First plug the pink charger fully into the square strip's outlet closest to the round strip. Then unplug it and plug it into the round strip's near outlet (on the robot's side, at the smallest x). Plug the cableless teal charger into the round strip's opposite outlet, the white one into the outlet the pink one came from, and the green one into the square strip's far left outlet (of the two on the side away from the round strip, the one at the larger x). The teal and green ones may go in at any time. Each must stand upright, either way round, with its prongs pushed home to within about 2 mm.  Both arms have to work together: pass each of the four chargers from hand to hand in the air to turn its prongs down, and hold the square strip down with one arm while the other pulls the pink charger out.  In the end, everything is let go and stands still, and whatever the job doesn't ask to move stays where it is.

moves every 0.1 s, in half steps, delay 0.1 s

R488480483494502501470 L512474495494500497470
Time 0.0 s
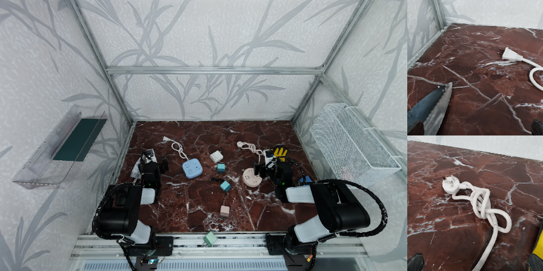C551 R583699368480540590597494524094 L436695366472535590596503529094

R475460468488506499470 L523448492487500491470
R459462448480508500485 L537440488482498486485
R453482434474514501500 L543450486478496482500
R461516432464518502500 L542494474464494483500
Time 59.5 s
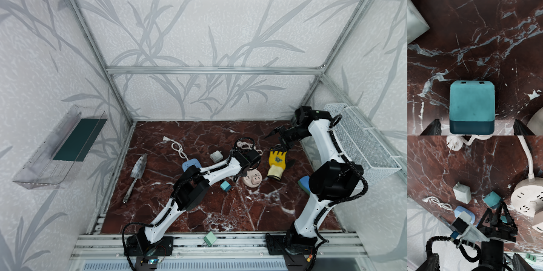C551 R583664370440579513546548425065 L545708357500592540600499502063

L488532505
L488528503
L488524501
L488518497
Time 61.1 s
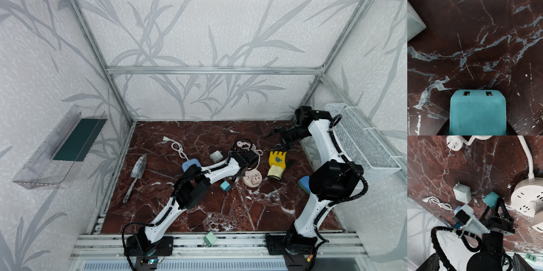C551 R583664370440579513546548425065 L544713358499592539600501501040

L500498498500500500487
L500498498500500500487
L500468498
L498440498
L500436500
L498420498510504499490
L496410496518508498490
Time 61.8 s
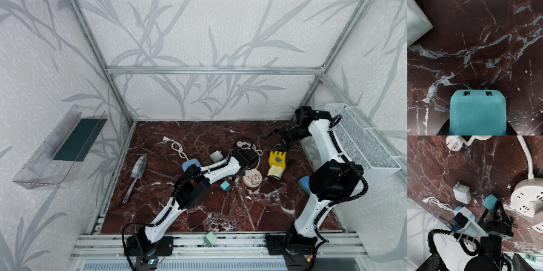C551 R583664370440579513546548425065 L543710357498593537600502501040

L485410489530514501490
L479402492542520502490
L483404492552524501490
L492406499560526500490
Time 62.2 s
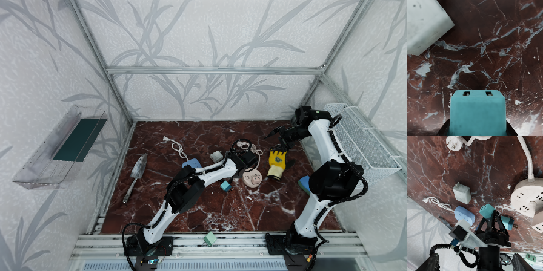C551 R583664370440579513546548425065 L537705353496590544600507494040

L496410504564526498490
L497410508566524497490
L497406510566524495490
L499402510566524495490
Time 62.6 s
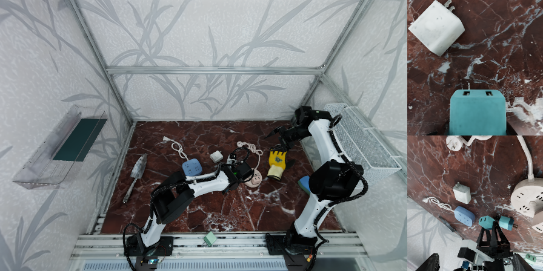C551 R583664370440579513546548425065 L532701348501579562597515480040

R473500487500490500500 L501402512562520494490
R445500473500482500500 L505404514557518490490
R424500461500474500500 L507406511553516491490
R436500462500478500500 L511416513541510490490
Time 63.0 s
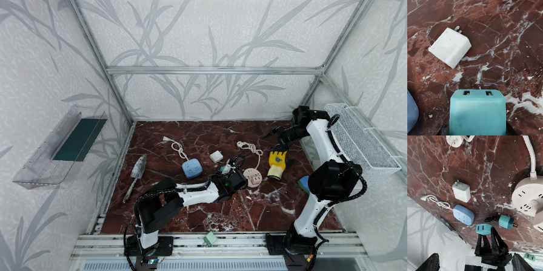C551 R579664369439579511549548427065 L529696346508564577593523471040

R438496458502478500500 L511416509541510488490
R437496456502478502500 L509416505541510488490
R427498451502474500500 L498420498543512490490
R438498460502476500500 L504422504537508488490
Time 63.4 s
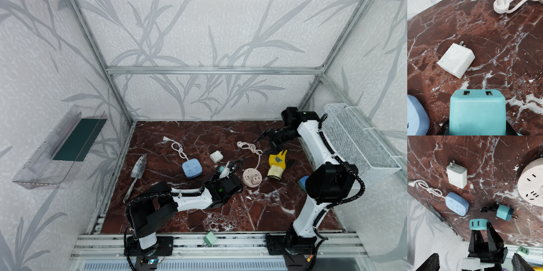C551 R568664363439579504557547433065 L527693345513553584590529467040

R440498460502476500500 L506418503539508486490
R439500458502476500500 L506414501539510486490
R429500451502472500500 L500416496541512488490
R441498458502476500500 L504418500535508486490
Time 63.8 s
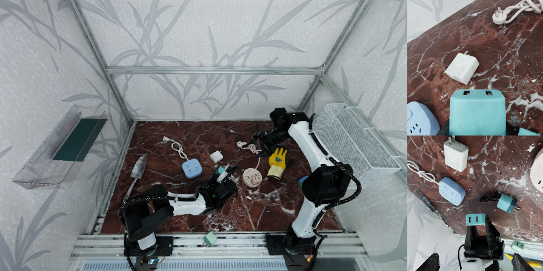C551 R558664358439579496565547440065 L525691344518543588587535465040

R442498460500478502500 L506416499537510486490
R439498458500478500500 L504416496539512486490
R429498453502474500500 L497416490541514486490
R442498462502478500500 L504418496535510484490
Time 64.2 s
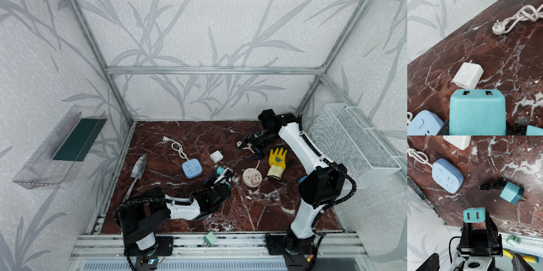C551 R547664353440579489572547449065 L523688343524534591583542463040

R448498467500480502500 L508414497534510480490
R455498476500484500500 L510414495532510481490
R455500476500484500500 L505422491530510483490
R453506475498484500500 L507426493528510483490
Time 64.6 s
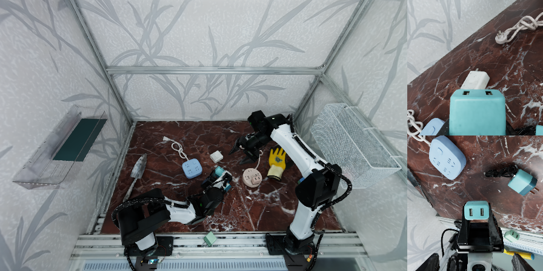C551 R538662348441579484576549458065 L521685342528524593580548464040

R464514478494486499500 L509428493526510481490
R475514486494492499500 L512432495522510480490
R479512488494492499500 L510438495518508482490
R480510486494492499500 L510442495516508482490
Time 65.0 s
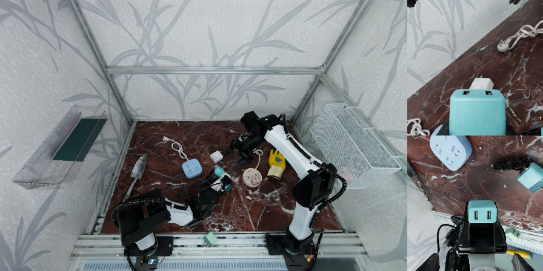C551 R533662345441579481579550463065 L520682341531517594579551465040

R480510484496492498500 L508444495516508482490
R480512482494492497500 L508446495516506482490
R480512482494492497500 L508444495516506482490
R482512486494494497500 L508446495514506482490
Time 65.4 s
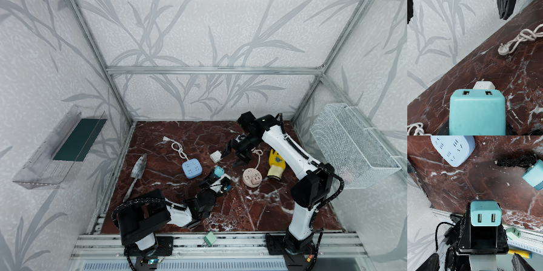C551 R530662344442579480580550466065 L520681340533513593578552465040

R491512489494496497500 L508452497512506483490
R497512490494498497500 L508454497510504483490
R499512492494498497500 L510456499508504483490
R497512492494498497500 L508458499508504483490
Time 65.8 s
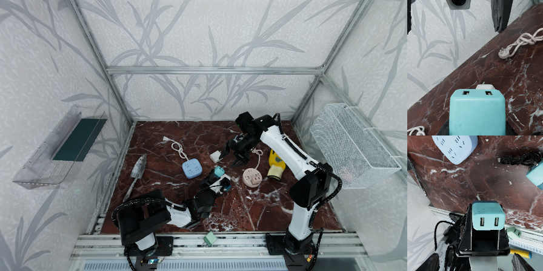C551 R528662343442579479580550468065 L520680340534511593578553465040

R499512492494498497500 L508458499509504485490
R497512492494498497500 L508460497509502485490
R499508494 L506468499505502489490
R500504496 L502480500503500494490
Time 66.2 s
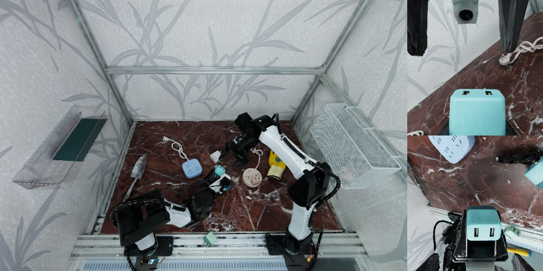C551 R528663342443579477581549467065 L521677340536507593580550466040

L502490502
L504498502
hold
hold
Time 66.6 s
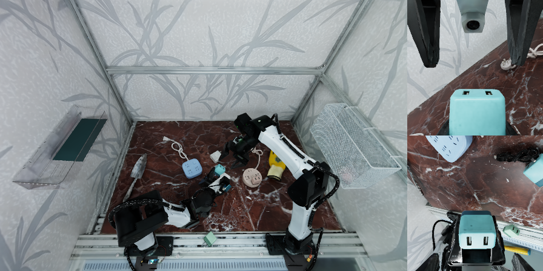C551 R528664342444579476581548467065 L521675340536505593581548466040

hold
hold
L500504500
L500506500
L498506500
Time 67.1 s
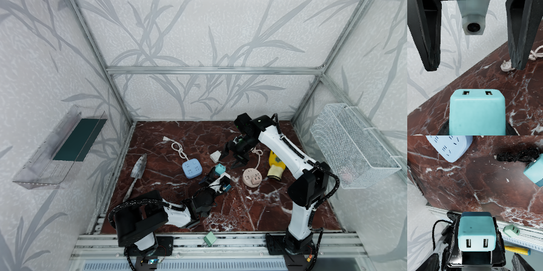C551 R528664342444579476581548467065 L521674340536505593581548466040

R492512497500502504500 L500506500
R487522493503504506500 L500506500
R485524491503504506500 L500506500
R483510494505504508500 L500506500
R482492500509504511500 L500504500
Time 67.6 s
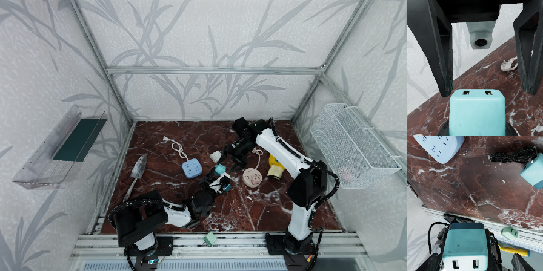C551 R527670341445579474582546465065 L521674340536505593581548466040

R484490498509504509500
R485492495507504507500
R485492495505502508500
R487494495505502508500
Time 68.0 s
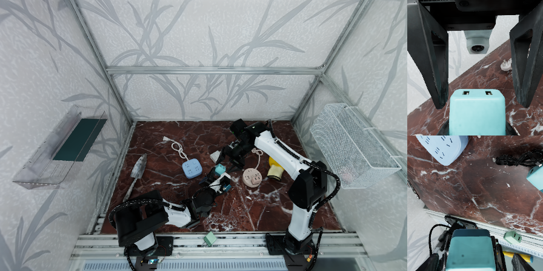C551 R525671341444579475581547466065 L521674340536505593581548466040

R489496493505504508500
R491496493503504506500
R493488495505502506500
R496480498505502508500
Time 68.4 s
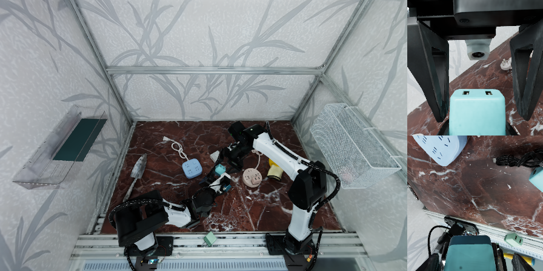C551 R523674340444579475581547466065 L521675340536505593581549466040

R498480498505502508500
R498480498505502508500
R498480498505502506500
R500484496503502506500
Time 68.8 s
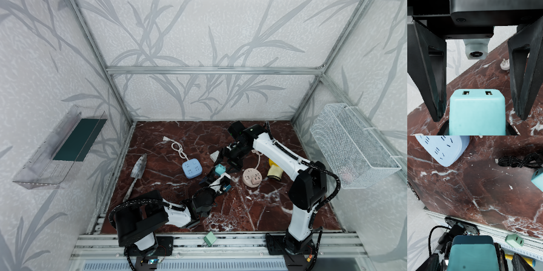C551 R523673340443579476581548466065 L521675340536506593580549466040

R500490496
R500496496
hold
hold
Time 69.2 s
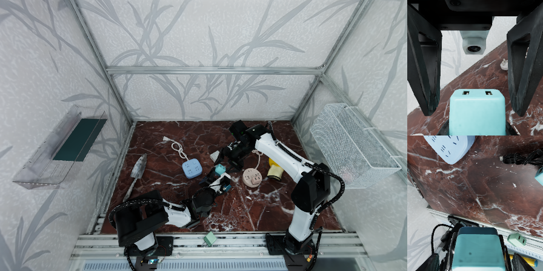C551 R523671340441578478579551466065 L521675340536506593580549466040

hold
hold
R502502502500500500462
R500502502500500500462
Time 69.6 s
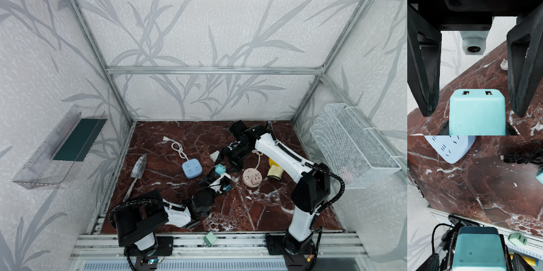C551 R523671340441577478579551466056 L521675340536506593580549466040

R500502502500500500480
R500500502500500500488
R500500502500500500488
R500500502500500500488
R498500500
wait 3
L502500500500502500522
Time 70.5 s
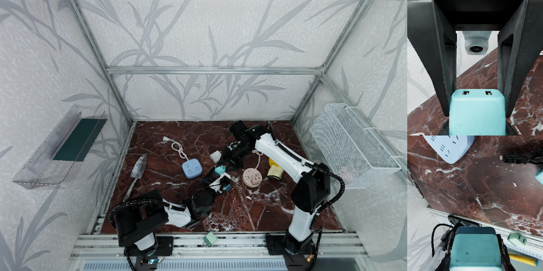C551 R523671340441578477579550466040 L521675340535505593581549467040

L502500500500502500522
L500500500500500500516
hold
hold
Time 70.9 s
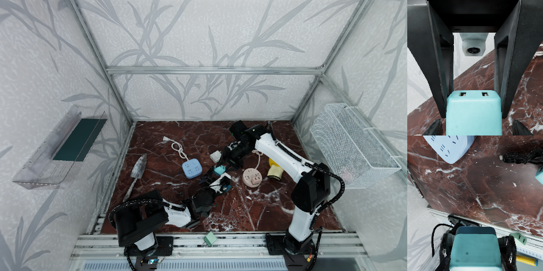C551 R523671340441578477579550466040 L521675340537505593580549465060

hold
L483498474
L471498447
L466498439
L438496460492494501500
L416498484484488504500
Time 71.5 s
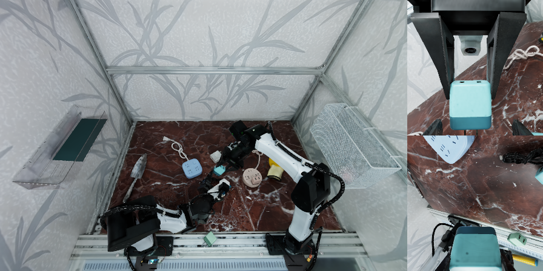C551 R523671340441578477579550466040 L519673332539505592580548463060

R519506508505494493490 L404504508479486506500
R540510516511488487490 L402516530473486511500
R556516520514482479490 L409538539468490519500
R554520517512484479490 L442552524470498521500
